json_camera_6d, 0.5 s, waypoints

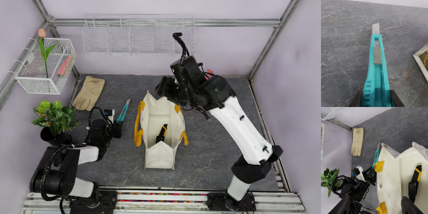R 15 -55 684, -48 -6 87, 80 37 47, 66. L -221 84 967, 26 -41 87, 97 9 -25, 33. Camera 921, 0 -55 -83
{"right": {"position": [0.015, -0.055, 0.684], "rotation": [0.351, -0.928, 0.127, 0.802, 0.368, 0.471], "gripper": 0.066}, "left": {"position": [-0.221, 0.084, 0.967], "rotation": [-0.023, -0.906, -0.424, 0.965, 0.090, -0.246], "gripper": 0.033}}

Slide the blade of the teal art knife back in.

{"right": {"position": [0.017, -0.061, 0.672], "rotation": [0.359, -0.927, 0.111, 0.774, 0.362, 0.518], "gripper": 0.066}, "left": {"position": [-0.211, 0.039, 0.925], "rotation": [-0.053, -0.830, -0.556, 0.944, 0.140, -0.299], "gripper": 0.000}}
